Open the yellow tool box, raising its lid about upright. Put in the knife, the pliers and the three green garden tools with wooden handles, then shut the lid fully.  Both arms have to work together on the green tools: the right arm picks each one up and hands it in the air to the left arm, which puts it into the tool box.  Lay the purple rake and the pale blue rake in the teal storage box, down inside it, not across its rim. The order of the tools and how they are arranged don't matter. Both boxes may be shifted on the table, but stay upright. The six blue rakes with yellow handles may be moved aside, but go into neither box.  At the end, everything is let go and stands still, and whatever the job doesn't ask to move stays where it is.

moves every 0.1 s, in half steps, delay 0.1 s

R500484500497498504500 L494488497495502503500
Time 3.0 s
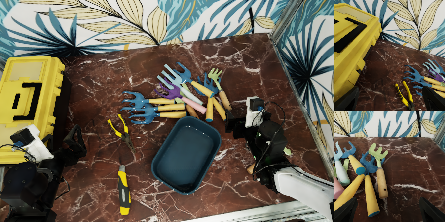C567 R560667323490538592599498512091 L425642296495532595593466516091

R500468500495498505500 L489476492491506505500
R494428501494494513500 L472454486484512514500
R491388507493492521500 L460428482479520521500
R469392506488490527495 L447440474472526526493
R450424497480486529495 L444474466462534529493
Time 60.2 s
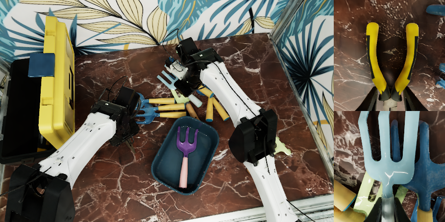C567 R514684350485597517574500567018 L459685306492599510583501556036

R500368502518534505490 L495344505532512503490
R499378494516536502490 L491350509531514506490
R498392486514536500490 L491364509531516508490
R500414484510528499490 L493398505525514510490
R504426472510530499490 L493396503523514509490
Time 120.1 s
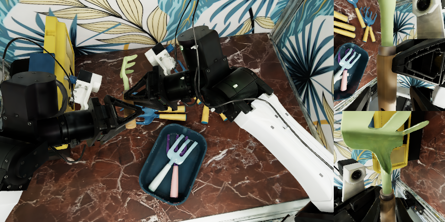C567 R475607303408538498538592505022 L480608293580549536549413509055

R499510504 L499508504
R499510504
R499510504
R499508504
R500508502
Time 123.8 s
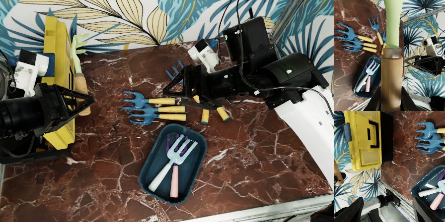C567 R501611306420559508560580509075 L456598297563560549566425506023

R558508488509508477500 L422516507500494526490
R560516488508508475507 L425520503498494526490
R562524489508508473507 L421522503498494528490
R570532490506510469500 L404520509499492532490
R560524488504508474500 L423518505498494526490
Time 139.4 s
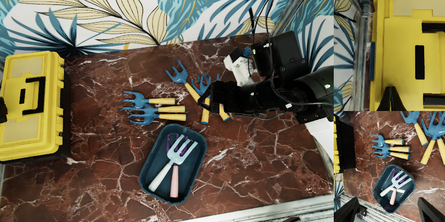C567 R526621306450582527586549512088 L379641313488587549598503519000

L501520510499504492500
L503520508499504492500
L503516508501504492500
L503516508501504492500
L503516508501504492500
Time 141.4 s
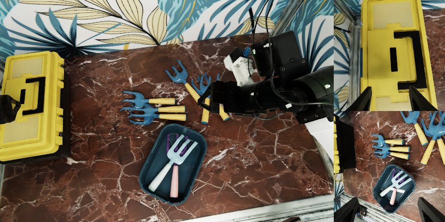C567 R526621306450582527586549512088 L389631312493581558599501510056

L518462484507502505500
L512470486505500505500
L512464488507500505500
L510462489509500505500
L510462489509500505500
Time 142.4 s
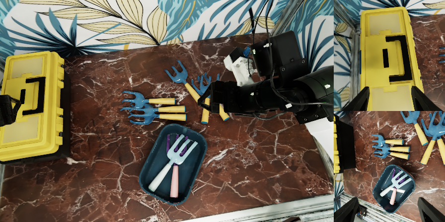C567 R526621306450582527586549512088 L393624309493578562600503508060

L495502503
L497502504
L497502504
L497502504
L499502504
L499502504
L499502504
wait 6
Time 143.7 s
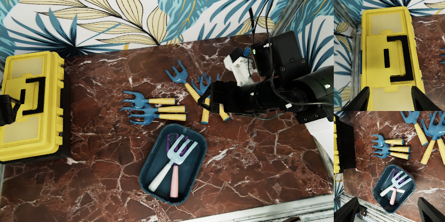C567 R526621306450582527586549512088 L392625310492578562600503509060

hold
hold
hold
hold
hold
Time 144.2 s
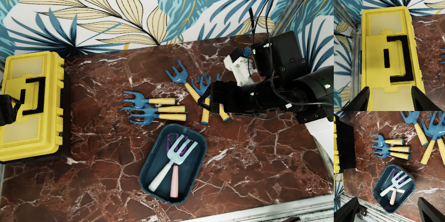C567 R526621306450582527586549512088 L392625310492578562600503509060

hold
hold
hold
hold
hold
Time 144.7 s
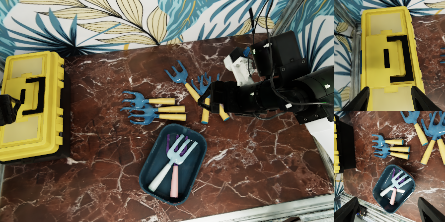C567 R526621306450582527586549512088 L392625310492578562600503509060

hold
hold
hold
hold
hold
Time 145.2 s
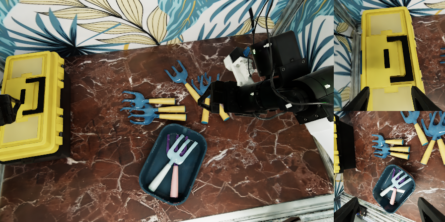C567 R526621306450582527586549512088 L392625310492578562600503509060

done
